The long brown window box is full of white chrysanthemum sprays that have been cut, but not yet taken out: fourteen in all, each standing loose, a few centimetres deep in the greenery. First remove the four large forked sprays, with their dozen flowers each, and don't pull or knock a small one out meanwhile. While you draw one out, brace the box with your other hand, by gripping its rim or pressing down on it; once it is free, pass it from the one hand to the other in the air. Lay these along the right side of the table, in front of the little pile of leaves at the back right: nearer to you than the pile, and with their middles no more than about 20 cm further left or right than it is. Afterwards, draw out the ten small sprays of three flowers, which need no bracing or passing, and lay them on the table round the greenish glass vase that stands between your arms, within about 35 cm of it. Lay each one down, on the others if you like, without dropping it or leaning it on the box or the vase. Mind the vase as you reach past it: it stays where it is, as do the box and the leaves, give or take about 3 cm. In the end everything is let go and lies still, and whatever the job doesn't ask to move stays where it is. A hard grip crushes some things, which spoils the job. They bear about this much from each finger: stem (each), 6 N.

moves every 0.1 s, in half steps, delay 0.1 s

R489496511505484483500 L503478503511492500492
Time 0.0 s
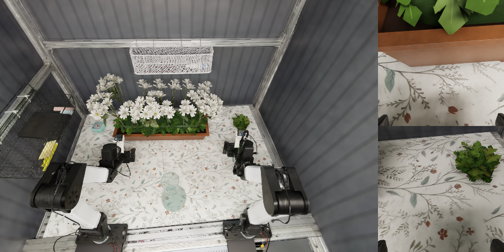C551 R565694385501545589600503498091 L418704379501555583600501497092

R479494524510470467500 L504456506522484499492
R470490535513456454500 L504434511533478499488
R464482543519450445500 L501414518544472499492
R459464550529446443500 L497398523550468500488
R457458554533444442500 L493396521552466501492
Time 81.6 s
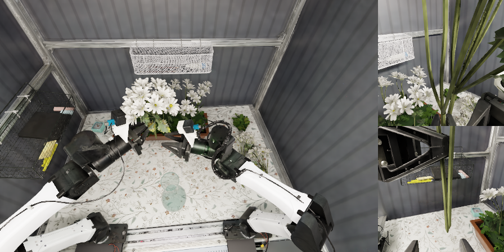C551 R480623339402497520520501598034 L473603342570495571571499430004

R471484518509504504500 L502504501
R474486515507504503500 L502504501
R478488515506504502500 L502504501
R483488514506504502500 L502504501
R486488512505504504500 L502504501
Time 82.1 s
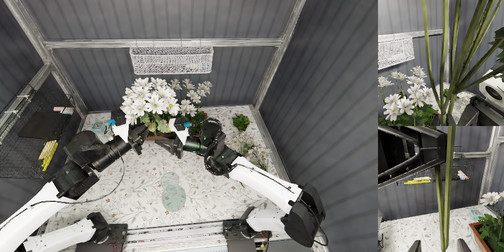C551 R474622342402497520520499598030 L473603342570495571571499430004

R487492510503502503500 L502504501
R483492508
R483490508
R489488506
R495488507
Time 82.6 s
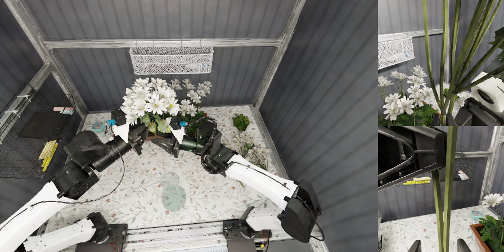C551 R472623342402498519519499598030 L474603342570495571571499430004

R499488506505502504500
R499488506505502504500
R498488506
R499490506
R500492504
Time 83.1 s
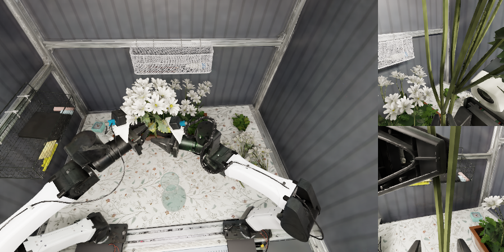C551 R471622343402497520520498598030 L474603342570495571571499430004

R501496503
hold
hold
hold
hold
R501502503498500499489
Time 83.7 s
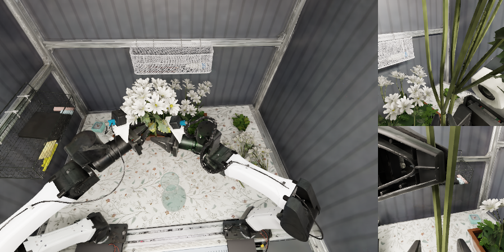C551 R471621343402495520520497598030 L474603342570495571571499430004

R500502504498500499489
R500502504498500499481
R499502502498500499486
R500504500498500499495
R499504497
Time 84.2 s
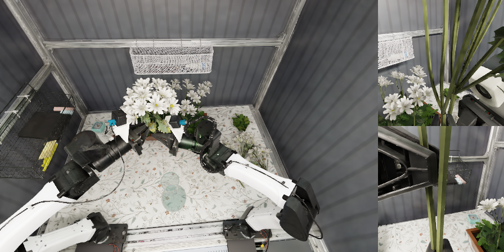C551 R471621344402495521522497598004 L474603342570495571571499430004

R501504498
hold
R499504497
R499502497
R499504497 L500500500498500499530
R499504497 L500500500498500499530
R501502498 L500500500500500500517
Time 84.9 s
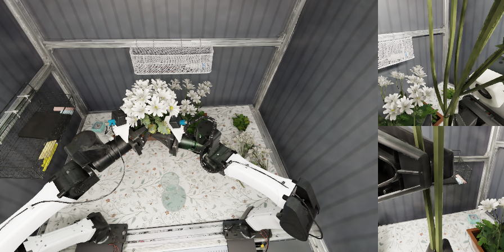C551 R471621344402495521521497598004 L474603342570495571571499429025

hold
hold
hold
R544510488492510492500 L467508480497480503500
R586518476485522485500 L437518460493458506500
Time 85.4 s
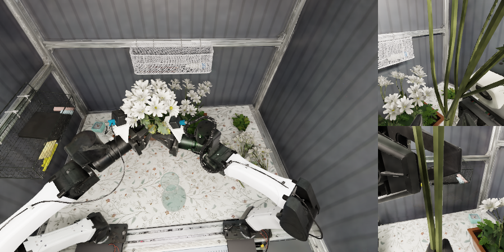C551 R471622343402496520520498598004 L473603342570495572572499430034

R624534470481532479500 L424552485493454506500
R637546474481536474500 L416584534493454506500
R631578489476538466500 L423620584492456509500
R624612501471538457500 L445626592492466508500
R619628501468538454500 L460608579497478501500
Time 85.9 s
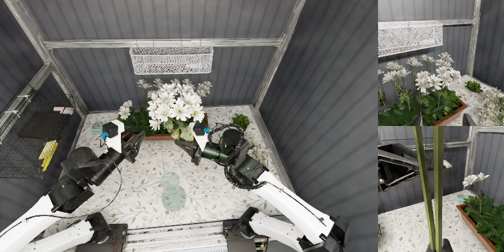C551 R494623337407508536537503593004 L460617344550500587587499450034

R621630497468536454500 L464586569504484495500
R622626489469534456500 L466574568509486493505
R624622486468534458500 L466570568509486493505
R622622479466532462500 L466568568510486491500
R619622475466532463500 L466566568512486492500
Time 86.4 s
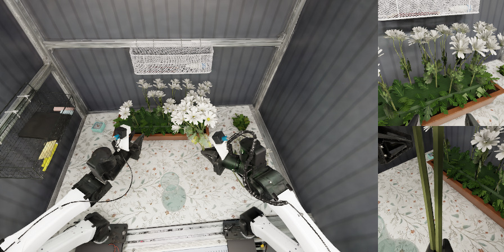C551 R518641338424535555560506579004 L452643360535508594594500465038

R615622466466530468500 L464568569512486492500
R608622461464526472500 L464560569517486492500
R604618455465524476500 L459554570519484491500
R598614453466520479500 L456554568519484491500
R592610448468518484500 L440544559521486492500
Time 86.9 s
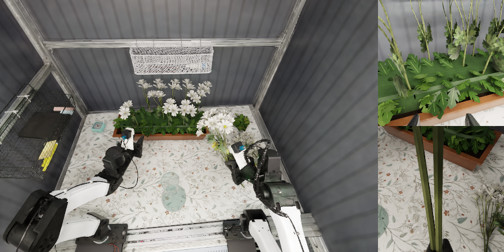C551 R544660335451558565583507556004 L444668376522513597597501478038

R584608447469516487500 L426536551523486492500
R579606447470512489500 L446504529523492492500
R574604449470510489500 L477478512522500494500
R572604448470506489500 L502460501519506495500
R570600448471502487500 L506468501515506496500
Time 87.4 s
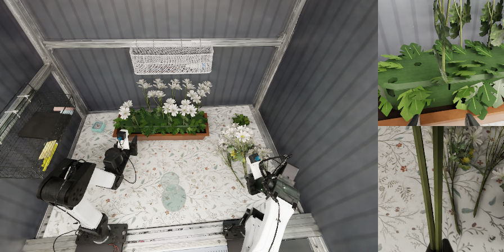C551 R567680329474576560595507531004 L432678384513508599599500487038

R572600444468496484500 L507484499508504497500
R576602439465492481500 L505492498
R580604436465486476500
R582602435464482473500 L503504499
R559594449466480477500 L500508500
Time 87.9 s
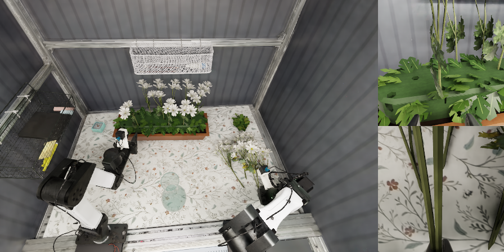C551 R585699319484589544597505524004 L433674384515501599599499485038

R535584465469482480500 L500508500
R514556478480488487500 L500508500
R504530486489492491500 L500504500
R498514490495496496500
R487512490495496502500
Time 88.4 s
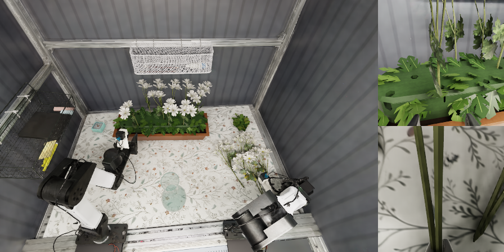C551 R594710315493595530596498528004 L433675383515502599599499485038

R481512489496496505500
R477512488495496507500
R479508489495496507500
R485504494498496506500
R489500495
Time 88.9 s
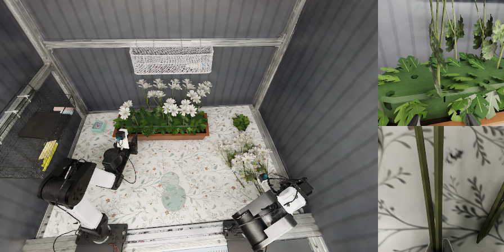C551 R592712314492595529596499530004 L433675383515502599599499485038

R491500496
R494500498
R496500498
hold
hold
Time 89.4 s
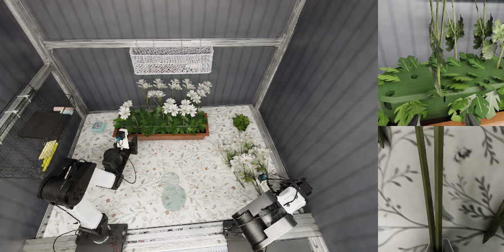C551 R591712313490596528595501531004 L433675383515502599599499485038

hold
hold
hold
hold
hold
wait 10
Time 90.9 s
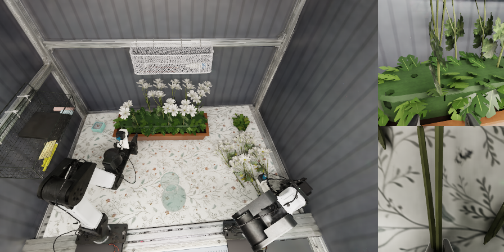C551 R591712314490595528595501531004 L433675383515502599599499485038

hold
hold
R500500500498500499519
R500500500498500499519
R500500500498500499511
hold
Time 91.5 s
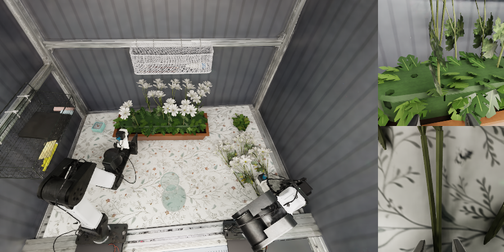C551 R591712314490595528595501531023 L433675383515502599599499485038

hold
hold
R480466517517504501500
R459430535536508502500
R426418560545502506500
R400428577546496515500
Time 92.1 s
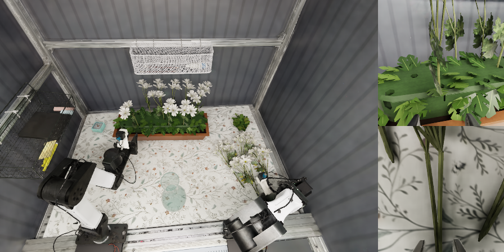C551 R589706316494592538595494529023 L433675383515502599599499485038

R384444587542490524500
R387456586538496529500
R395458588536500528506
R406452597539504525506
R418446606541508522505
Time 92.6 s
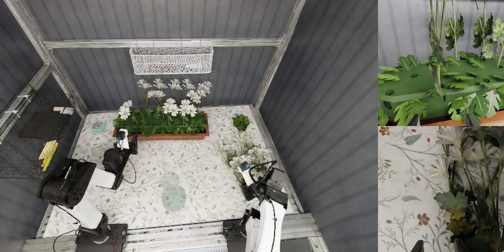C551 R564697330476579556589495545027 L433675383515502599599499485038

R425442614543512521500
R428434622548512520500
R426430627549512523500
R422424630553508525500
R417414632556506526500
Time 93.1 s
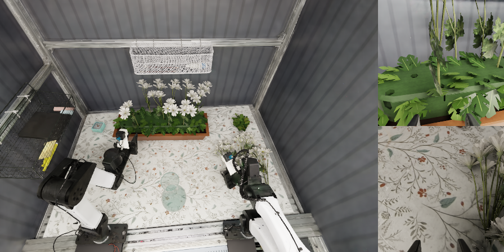C551 R544693345461566564586500551031 L433675383515502599599499485038

R413406632560504528506
R406396632564500529506
R404384633565498532505
R400364638569498536500
R395354638571496542500
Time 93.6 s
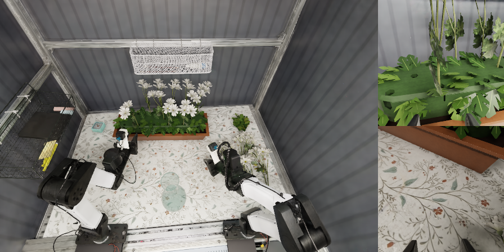C551 R525692362450552570582502557037 L433675383515502599599499485038

R392358630569496543500
R401372614569508543500
R407382599570522541500
R445404568566546535500
R484418543559564530500
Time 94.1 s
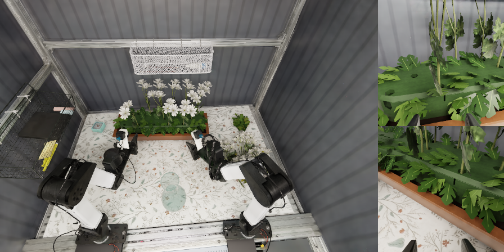C551 R503684380442524578580500560038 L433675383515502599599499485038

R515420530547558527500
R531420529537544525500
R536426528528530521500
R527440523523522518500
R521452518518516514500
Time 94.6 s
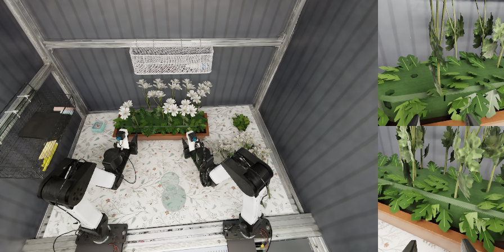C551 R501680383458506590590497542038 L433675383515502599599499485038

R517458516514512513500
R510464513513508510500
R507472509509506508500
R504484506507504505500
R501496503
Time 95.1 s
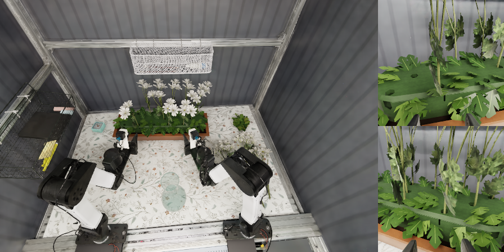C551 R503674385463498593593499537038 L433675383515502599599499485038

hold
hold
hold
hold
R491508527496500500500 L502500525
R482514553493502501500 L507500549504500500500
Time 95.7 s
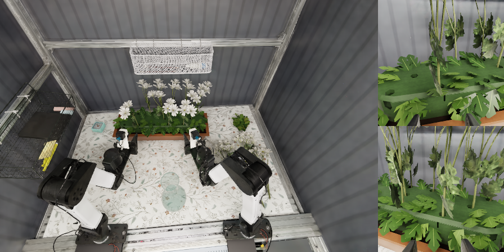C551 R503674385464497593593500536038 L433675384515503599599499485038

R476518572492504503500 L509500569507500499500
R475524568491502501500 L508498567507500499500
R481528549489500500500 L505490550507500499500
R485522539492500499500 L502484540508500497500
R486516533494498499500 L500486535507498499500
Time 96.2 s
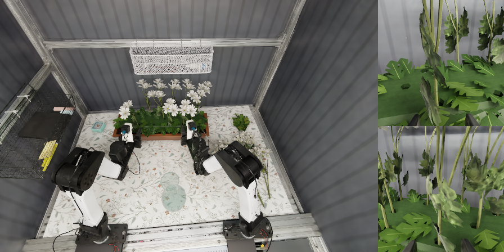C551 R499673398468496595595503532038 L436677395515502599599499485038

R485514530494498499500 L499494532
R485514524494498498500 L499496528
R488516519494496498500 L499494523
R488518517494496498500 L497496523
R491518511494496498500 L496498515
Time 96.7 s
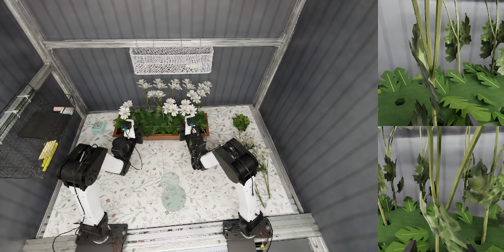C551 R498673404470495595595505531038 L437676400515499599599499485038

R489514511494496498500 L495500517503500499500
R489512511496496498500 L495500517
R488510512 L496498520
R490514509495496496500 L498492514
R492516503495496496500 L498492510
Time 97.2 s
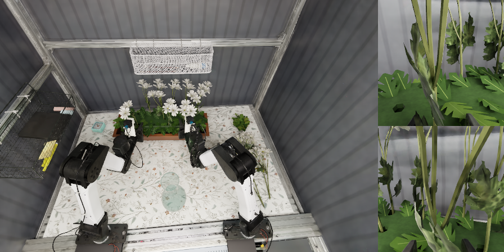C551 R497672407470494595595505530038 L437676403515498599599499485038

R493516501495496496500 L498498506
R492516499495496496500 L496500505
R492516499495496496500 L496500505
R494514499495496496500 L496500505
R494512499497496497500
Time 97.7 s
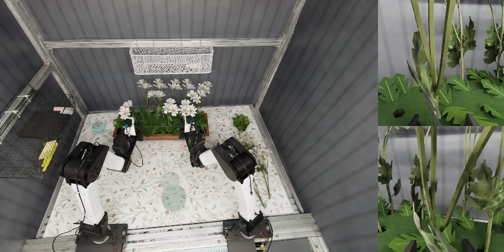C551 R497673407470495595595505530038 L436676404515497599599499485038

R494510499
R496506500
R498500499
hold
R500496500
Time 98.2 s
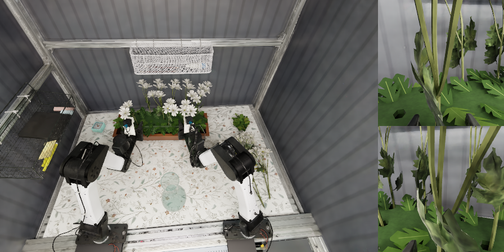C551 R496675407468497595595504532038 L436676404515497599599499485038

R500496500
R500496500
R500496500
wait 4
R501498498500500500468 L500500500500500500469
R501498498500500500468 L500500500500500500469
R501498498500500500485 L500500500500498500484
hold
hold
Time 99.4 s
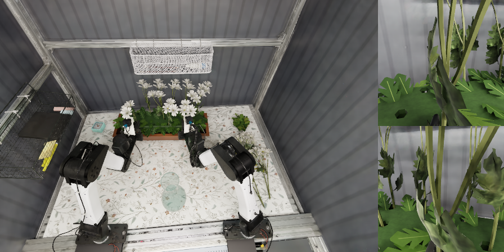C551 R496675407468497595595504532005 L436676404515498599599499485005

L504500500
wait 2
R498492504 L499494506
R496488509 L499490513
R498468506496500498500 L499470506496500500500
R501448503493500497500 L500452500490500502500
R505416498498500499500 L499418491497500501500
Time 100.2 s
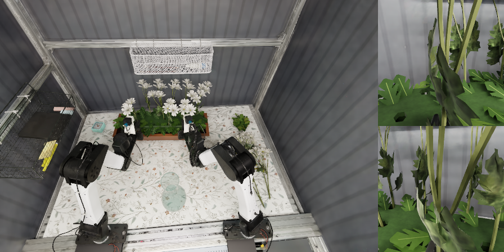C551 R496674408468499595595504532005 L436676405515500599599499485005

R507388494505500504500 L497386486507500499500
R505416498505500504500 L498408488510500498500
R504456500 L499448491
R503492503 L500482496
R501506503 L500492496
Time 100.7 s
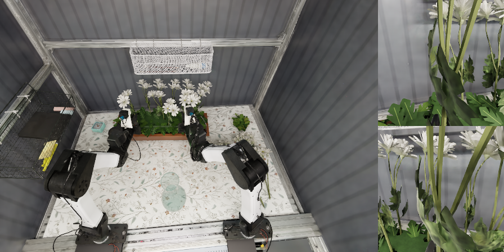C551 R496659407468496595595504532005 L436663404515498599599499485005

L500484496
R501496503 L500480496
R501494503 L498478495
R501492503 L498478495
R502490501 L500480496
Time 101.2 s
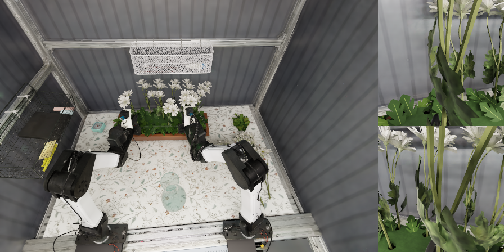C551 R496661407468498595595504532005 L436663404515500599599499485005

R500490500 L499490497
R500492500
R500492500
R500494500
R500494500
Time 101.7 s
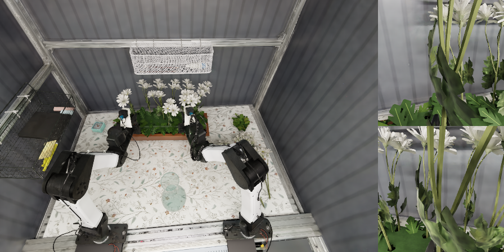C551 R496660407468498595595504532005 L436661404514498599599498485005

R501496498
R519492460489492495500 L492510468486502498500
R537490420477484488500 L484516436470502498500
R549496391466478483500 L482526410457502499500
R546512387461476479500 L485536404450502500500
R532558400451474472500 L487566409439502504500
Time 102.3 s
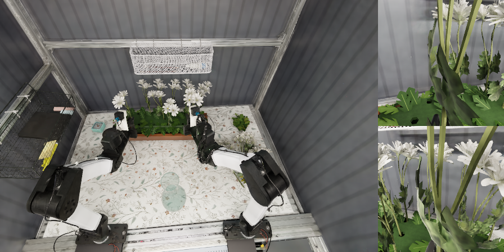C551 R504648394461503592592503539005 L433656392514506599599495486005

R523602412441474466500 L490600411429504509500
R513630423436476462500 L491616409425504512500
R512636427437478460500 L493618404425504513500
R510630426439478459500 L495614400425504513500
R514616428443478460500 L494606397426504514500
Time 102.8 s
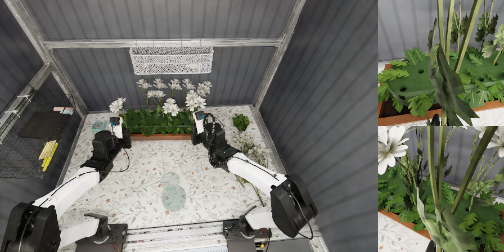C551 R508657381453532582587502549005 L431664378514535593599495487005

R515596430447478460500 L495594395429504513500
R514582432453478462500 L494576397434506513500
R515576430453476462500 L492566397436504512500
R516580426453476462500 L491564394438504513500
R517580425454476461500 L493564390438506513500
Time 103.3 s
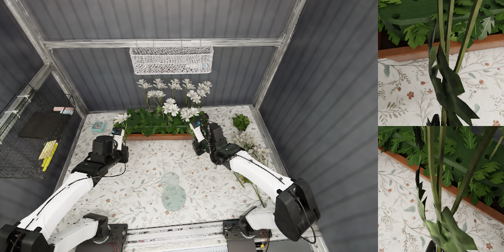C551 R510669370454562563581500559005 L429676361512567573599497487005

R518582423454476461500 L491562389438504513500
R518586423453476458500 L490560391438504513500
R517590420452474455500 L491558394438504513500
R515590419454472456500 L490570407438506513500
R515588419454472456500 L491584420438506513500
